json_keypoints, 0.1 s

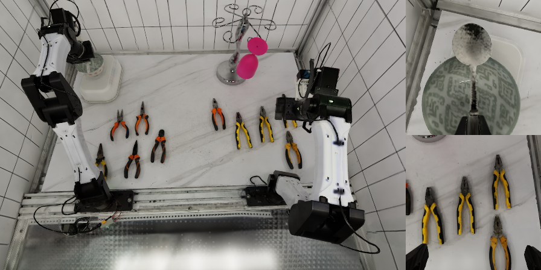R 230 -346 226, 55 -5 -83, -9 -100 0, 93. L 551 415 165, 49 12 -86, 25 -97 0, 8. Camera -183 -34 845, 47 -2 -88, -4 -100 1
{"right": {"points": [163.2, -339.9, 325.9, 234.8, -290.0, 226.0, 224.2, -402.7, 226.2]}, "left": {"points": [492.4, 399.8, 268.1, 555.0, 401.0, 164.8, 548.0, 428.3, 164.7]}}

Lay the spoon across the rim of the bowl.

{"right": {"points": [163.3, -339.9, 325.7, 234.9, -289.9, 225.8, 224.3, -402.6, 226.0]}, "left": {"points": [495.2, 402.5, 249.1, 557.1, 407.9, 146.0, 552.2, 427.3, 146.0]}}
